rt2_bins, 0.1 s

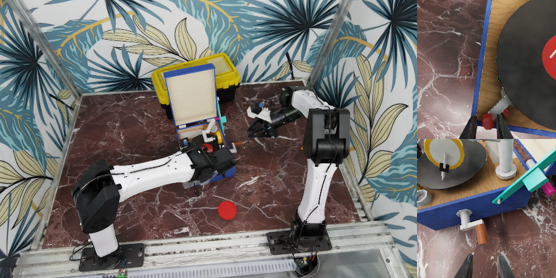R 382 -200 110, -4 81 -58, 99 -5 -14, 28. L 232 30 114, 46 17 -87, 33 -94 -1, 23. Camera -139 -7 882, 55 -3 -84, -8 -100 -1

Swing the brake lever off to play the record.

0 128 128 128 128 128 128 180 128 128 128 128 128 128 195
